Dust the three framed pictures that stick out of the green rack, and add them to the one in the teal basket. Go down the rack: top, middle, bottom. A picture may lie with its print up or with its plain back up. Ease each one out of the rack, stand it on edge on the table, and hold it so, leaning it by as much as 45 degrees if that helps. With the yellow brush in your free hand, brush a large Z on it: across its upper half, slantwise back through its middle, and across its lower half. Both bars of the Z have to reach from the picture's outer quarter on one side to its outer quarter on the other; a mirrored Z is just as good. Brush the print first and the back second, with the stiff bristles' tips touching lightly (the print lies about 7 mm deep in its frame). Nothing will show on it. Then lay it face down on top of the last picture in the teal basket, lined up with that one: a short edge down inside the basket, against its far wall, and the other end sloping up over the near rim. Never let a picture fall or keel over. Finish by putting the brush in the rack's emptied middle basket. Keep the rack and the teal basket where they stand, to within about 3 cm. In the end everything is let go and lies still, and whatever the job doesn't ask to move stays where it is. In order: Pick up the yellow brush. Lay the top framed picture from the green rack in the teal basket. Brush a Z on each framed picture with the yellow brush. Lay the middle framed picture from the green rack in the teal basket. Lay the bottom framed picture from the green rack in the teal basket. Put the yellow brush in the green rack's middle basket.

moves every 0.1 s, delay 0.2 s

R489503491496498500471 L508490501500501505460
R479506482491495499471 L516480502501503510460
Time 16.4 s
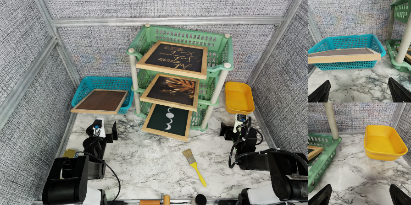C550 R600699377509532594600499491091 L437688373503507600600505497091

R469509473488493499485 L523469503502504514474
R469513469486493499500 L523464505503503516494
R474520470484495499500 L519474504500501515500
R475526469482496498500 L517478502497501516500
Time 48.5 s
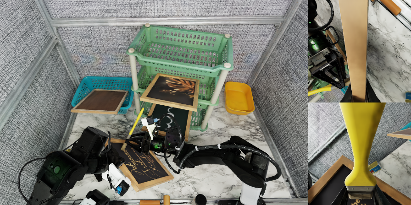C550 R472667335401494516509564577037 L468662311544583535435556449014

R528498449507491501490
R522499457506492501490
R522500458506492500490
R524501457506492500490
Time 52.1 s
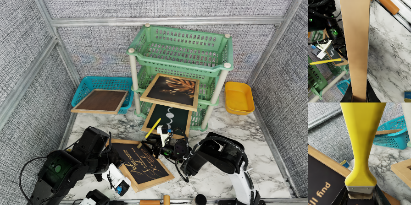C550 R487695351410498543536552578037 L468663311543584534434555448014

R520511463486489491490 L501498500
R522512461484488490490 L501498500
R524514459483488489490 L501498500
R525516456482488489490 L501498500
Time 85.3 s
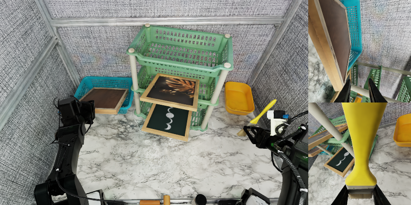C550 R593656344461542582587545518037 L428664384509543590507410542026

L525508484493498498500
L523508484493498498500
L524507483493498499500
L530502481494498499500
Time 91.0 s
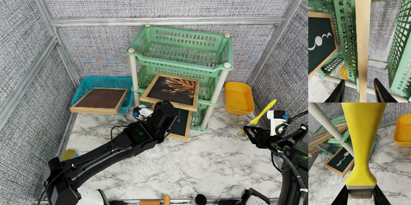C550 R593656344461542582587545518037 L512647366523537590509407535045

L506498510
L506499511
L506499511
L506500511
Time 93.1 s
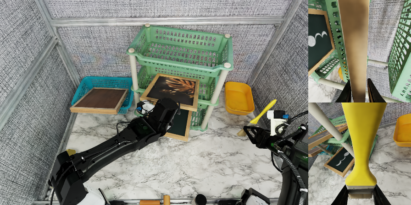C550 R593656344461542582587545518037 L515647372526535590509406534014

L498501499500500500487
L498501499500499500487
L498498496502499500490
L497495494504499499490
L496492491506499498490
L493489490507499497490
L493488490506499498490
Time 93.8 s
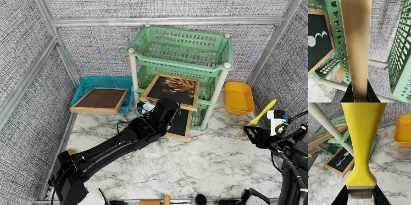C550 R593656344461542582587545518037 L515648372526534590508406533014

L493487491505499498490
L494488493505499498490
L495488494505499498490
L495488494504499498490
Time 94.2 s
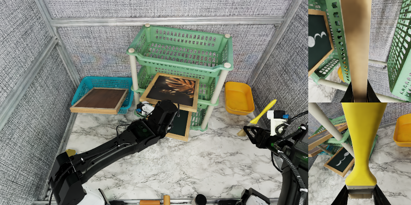C550 R593656344461542582587545518037 L514648371526533591508405532014

L495487494504499498490
L496488495504499499490
L497489497503499498490
L499489499503500498490
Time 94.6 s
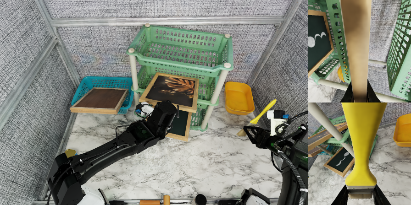C550 R593656344461542582587545518037 L513647370525532591508405531014

L500491501503500498490
L500491501502500497490
L501492501502500497490
L501492501502500497490
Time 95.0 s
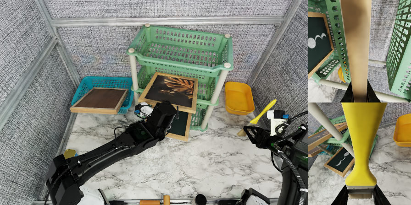C550 R593656344461542582587545518037 L513647369525531592509405530014

L501492501502500497490
L501492501502500497490
L501493501502500497490
L501493501502500497490
L501494501502500497490
L501495501
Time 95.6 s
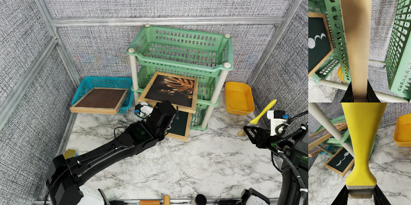C550 R593656344461542582587545518037 L513646369525530592509405529014

L500498501
hold
hold
hold
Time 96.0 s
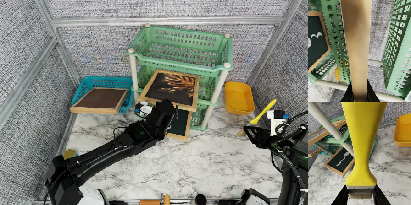C550 R593656344461542582587545518037 L513644369526528592507404527014

L500502500
hold
L499495495499502500490
L498488490500505500490
L494481484500507499490
L491476479501509499490
L488478474500510500490
L487483471499511501490
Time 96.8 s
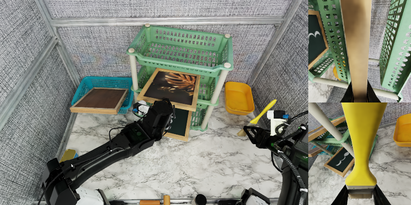C550 R593656344461542582587545518037 L511638366530525592504403525014

L485492468497511503490
L484499465496512504490
L491507474495510505490
L491509472495511506490
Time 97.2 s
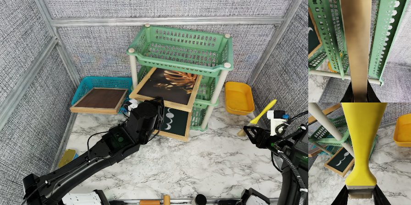C550 R593656344461542582587545518037 L503628357537520590502402521014

L490509470495511506490
L491511471494511506490
L489507467495512505490
L488506465495513504490
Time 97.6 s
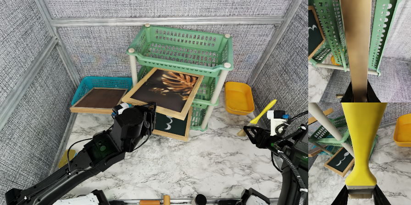C550 R593656344461542582587545518037 L497627348544522587504403523014

L489507465494513505490
L491506462494516505490
L493505460494517506490
L497503462494518505490
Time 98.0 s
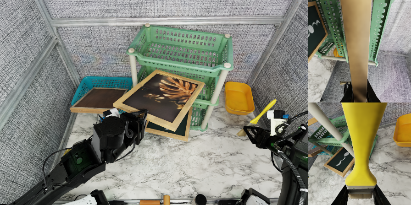C550 R593656344461542582587545518037 L490625336553523582507403524014

L500496458494521505490
L503490456493523504490
L508490454491525506490
L512495454490526507490
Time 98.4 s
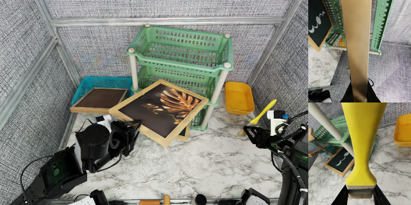C550 R593656344461542582587545518037 L487622325565528571513404526014

R485500503500495502490 L513505458487525511490
R470500505501491503490 L512514462485523514490
R474500505501492503490 L511518475487517513490
R475499506501493504490 L509524479486514514490
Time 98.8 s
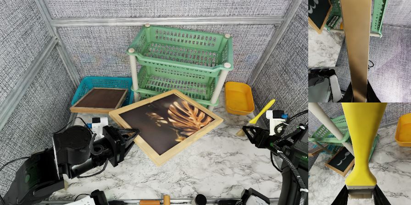C550 R587657344453542578584548525037 L487618313576535554522407529014

R473497509502493504490 L505526481486513514490
R467498509502491504490 L503522482487512513490
R464497509503491505490 L500521485488510512490
R465494510504492506490 L498523485488509513490
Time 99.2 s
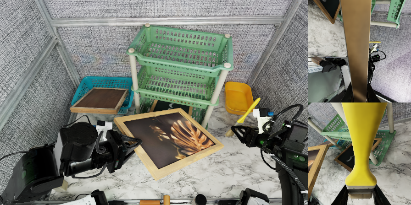C550 R577658345443540572579551534037 L487623309576548544535413535014

R462493510504491506490 L496525486487508513490
R476493509504495505490 L498520488489507511490
R475492510504496505490 L496522490489506510490
R471494510504495505490 L494523491489505511490
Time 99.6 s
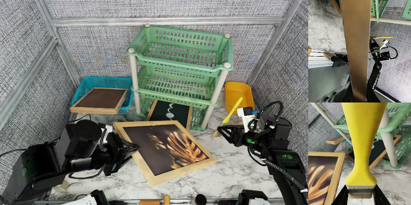C550 R564658345431536563570555545037 L485629307572559537544420540014

R460495509504492506490 L491526491489504512490
R473495509504495505490 L495522491490505510490
R474493510505497505490 L494525491490505510490
R471492509505496506490 L493529493489504510490
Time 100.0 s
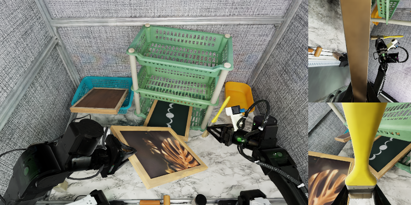C550 R552659346423533555562558552037 L482633306567565535550425543014

R460490507505493507490 L490534494489503512490
R472492508505496506490 L493530493489503510490
R472491508505497506490 L493530492489503510490
R469490507506496507490 L492530493489503509490
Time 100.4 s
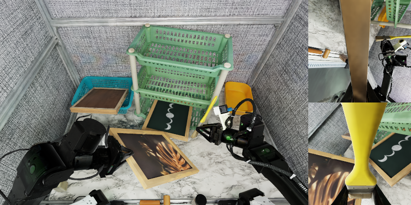C550 R540659346417529548554561557037 L479640308560572534556432547014

R459491505505494508490 L489533494489502510490
R471492506505496506490 L492528493489503509490
R472490506505497507490 L493528492489503509490
R468488505506497508490 L492528492490503508490
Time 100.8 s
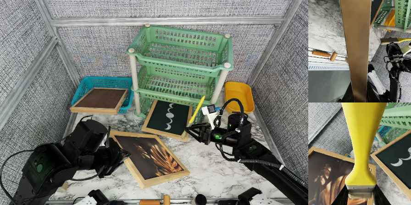C550 R530660346412525540547564561037 L475645309555576534559436549014

R459490503506495509490 L490532494489501509490
R470490503505496507490 L492526493490502507490
R471487504506498508490 L493525493490502507490
R468484503506497510490 L492525493490502507490
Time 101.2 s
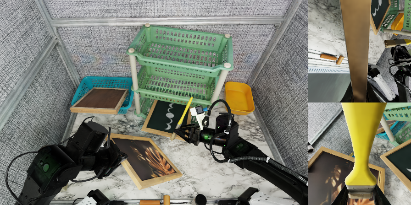C550 R518661345408522534539565565037 L472651310550580534562440551014

R458485501506495511490 L490529494490501507490
R469484503506497509490 L493523493490501506490
R469478504507498511490 L498520493491502504490
R466473503508497513490 L501517493492503502490
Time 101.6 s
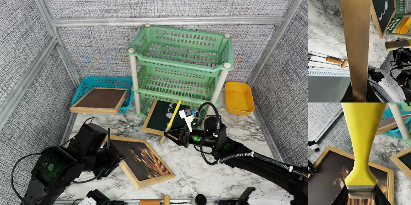C550 R508665343406519527532568566037 L469657311544583535564444553014

R456475500508495514490 L501519494493502502490
R469479502507497511490 L501516494493502501490
R471479501506498512490 L502513495494502501490
R472477501507499512490 L503511496494502501490
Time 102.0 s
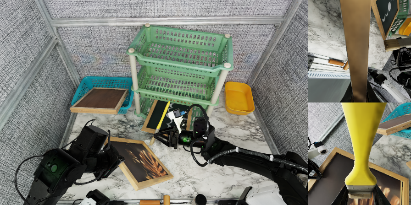C550 R496665341403512521523568569037 L468659311544583535565444552014

R468478500506498512490 L503511496494501501490
R472482500505498511490 L502510496493501501490
R478482503505499510490 L502511496493501501490
R482481504505500510490 L502510495493501501490
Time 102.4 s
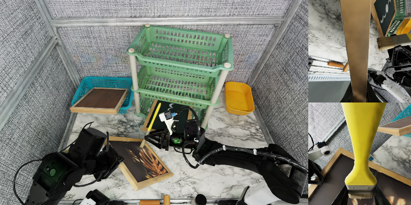C550 R488664339402506516516568571037 L468660312544581538564441550014

R484482503505500509490 L502510495493502501490
R487483502505501508490 L502509495493502501490
R488485503504501507490 L503510495493502501490
R489486503504501507490 L503510495493501501490
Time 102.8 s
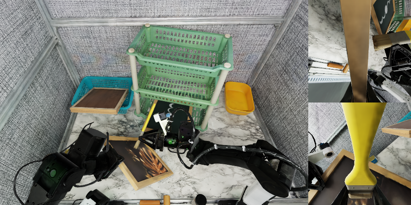C550 R483663339401501514511568573037 L468660312544581539564441549014

R489487504503501507490 L502510494493501501490
R489488503503501507490 L502509495492501501490
R491487504503501506490 L503509494492501501490
R494486505503502505490 L503509494492502501490
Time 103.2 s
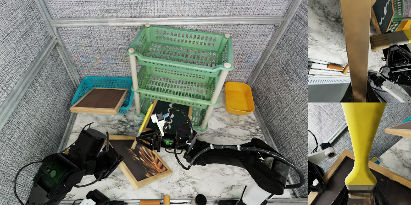C550 R480663338401499513509568573037 L468660312544580540564440549014

R496486505503502505490 L502508493493501501490
R497487505503502505490 L501506493494501500490
R497488505503502504490 L500504494496501500490
R497489505503502504490 L499503495
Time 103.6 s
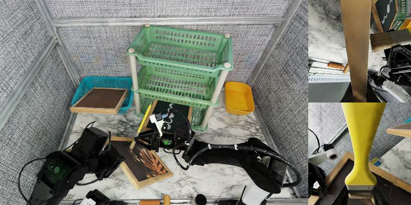C550 R479663338401498513508568573037 L469662312544582536564443551014

R498491504502502503490 L499502497
R499495503502501502490 L499502498
R500498502 L499502499
L499502499
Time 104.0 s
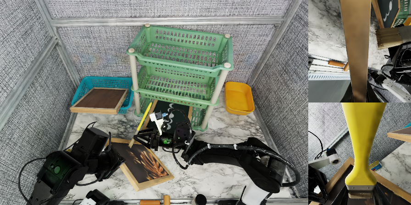C550 R478660339401494514506566575037 L469662311545582535564443551014

L499502499
L499502499
L499501499
L499501499
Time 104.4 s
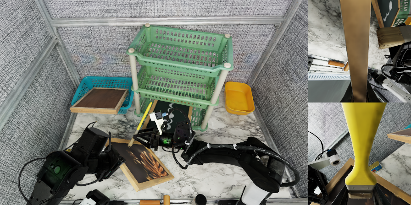C550 R478660339401494514506566575037 L469662311545582535565443551014

L499501499
L499501499
L499501499
L499501499
L499501499
L499501499
L499501499
L499501499
hold
L499501499
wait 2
R486506503499501499490
R472511507499502498490
R463516510498504497490
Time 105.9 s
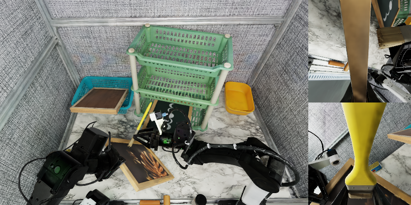C550 R478659339401493514506566575037 L469662311545582534565443551014

R470519503498504497490
R481518498498504498490
R495513493500502499490
R502507490
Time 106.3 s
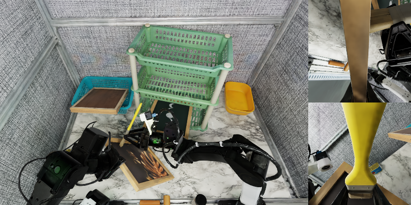C550 R467664340401496515508566574037 L469662311545582534565443551014

R512506478503499500490
R521507466505497500490
R527506457506494500490
R527502451507492500490
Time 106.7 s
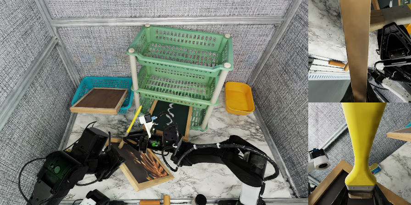C550 R470666338402494518510565576037 L469662311545583534565444551014

R527499449507490501490
R528499448507490501490
R522499456506490501490
R522500456506490501490
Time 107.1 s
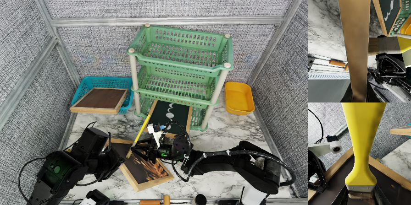C550 R478666327401493514507560580037 L469662311545583534565444552014

R524501455506490501490
R528502450507490501490
R521501459505491500490 L501499502
R519502462505492500490 L501499502
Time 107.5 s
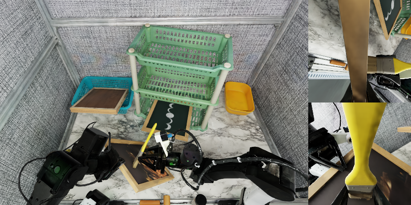C550 R485665316401491508502555583037 L468662310544583533565445552014

R520504463505492500490 L501499502
R517509473503494499490 L501499502
R511511486502496498490 L501499503
R504519506500501498490 L501499503
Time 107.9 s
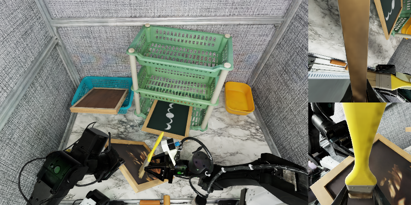C550 R491664308401488503497551586037 L468662310544583533565445552014

R502526520499504497490 L501499503
R502526518498504497490 L501499502
R502529523497506496490 L501499502
R501528526498507497490 L502499502
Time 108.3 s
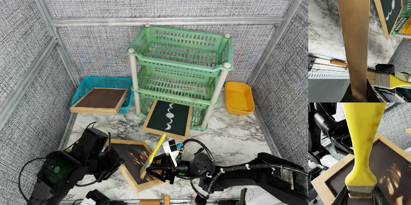C550 R491669313401488507500550586037 L468663310544584533566445552014

R501524522498506497490 L502499502
R500527527498508496490 L502499503
R499526530498509496490 L501498503
R499521526498508497490 L501498503
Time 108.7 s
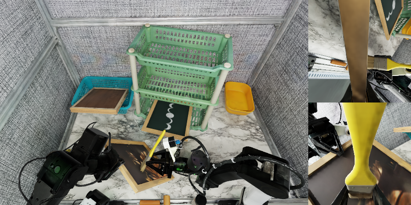C550 R491674320401490513506551586037 L468663310544584533566445552014

R498526530498509496490 L502498502
R498526532498510497490 L502498502
R498522527498509497490 L502498502
R499525529498510496490 L502498502
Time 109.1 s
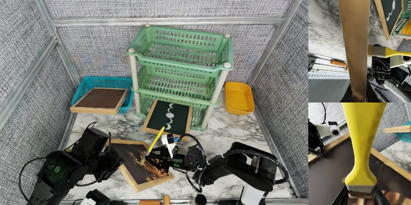C550 R489679329403491521513552585037 L468663311543584533565445552014

R499526531498511496490 L502498501
R499522527498509496490 L501498501
R499527530498510495490 L501498501
R499529531498511495490 L501497500
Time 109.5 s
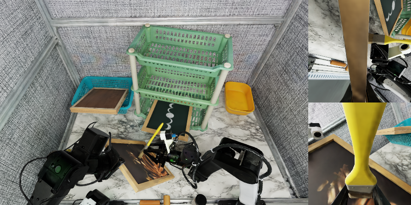C550 R487685339405493530522552583037 L468663311544584533565445552014

R497531536498512495490 L501498500
R498533536497512494490 L501498499
R499527525497509495490 L501498499
R500523517497507495490 L500498499
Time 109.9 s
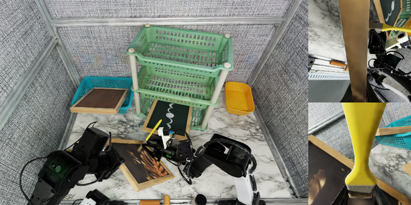C550 R485692349408495539531551580037 L469663311544583534565445552014

R505518503496503494490
R509516493494500494490
R517517479490496491490 L500498499
R525517467487492489490 L500498499
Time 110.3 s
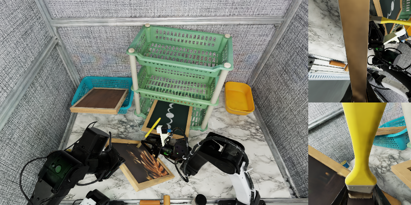C550 R485694352410496544536551578037 L469663311544583534565445552014

R522514466487491490490 L500499498
R521511463486488491490
R523512460484487491490
R524513458484487490490
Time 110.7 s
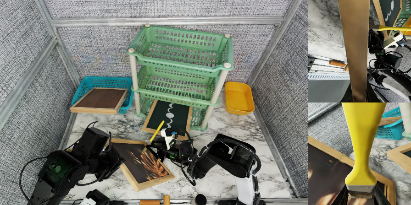C550 R492696346409507540537555575037 L469663311544583534565444552014

R525514455483486490490
R525517454481486489490
R524518456482487489490
R524520456481488489490
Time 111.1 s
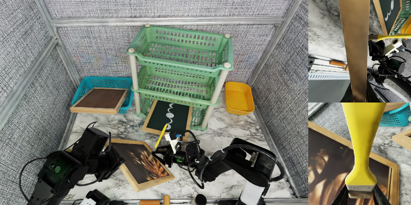C550 R499696335406517529533561572037 L469662311545583534565444551014

R525522456481488489490
R523523462483490489490
R519522467485491490490
R521515481488493492490
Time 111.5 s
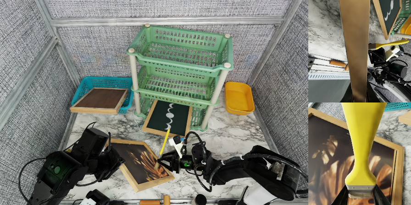C550 R505696326405525519531566568037 L469662311545583534565444551014

R524510490489494493490
R522508491491495494490
R519503495494496496490 L500497502
R515501495496496497490 L500495502501499500490
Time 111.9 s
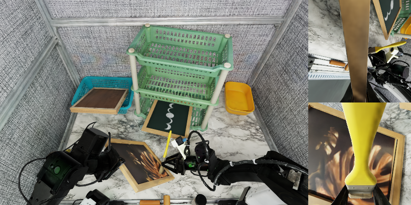C550 R509696325406530515532570564037 L469662311545583534565444551014

R515499498497497498490 L500494502
R512497499498497499490 L500494501501500499490
R510495499499497499490 L500495501
R508494499499497500490 L500496500
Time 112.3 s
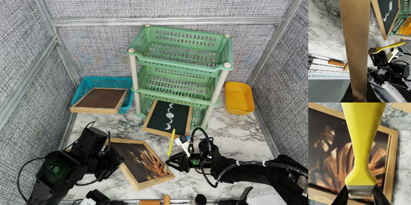C550 R513696326406533513533571562037 L469661311545582535564443552014

R507493499 L501496500
R507493499 L501496500501501499490
R506493499 L501496500
R505494498 L501497500
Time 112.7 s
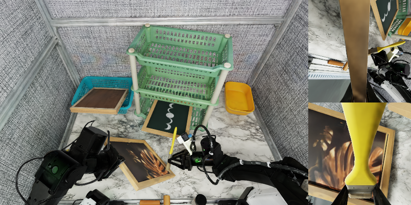C550 R515695328407533512533571562037 L469660311545582535564443552014

R503495496 L501497500
R502497495 L501497500
R502496495 L501497500
R502496496 L501498500
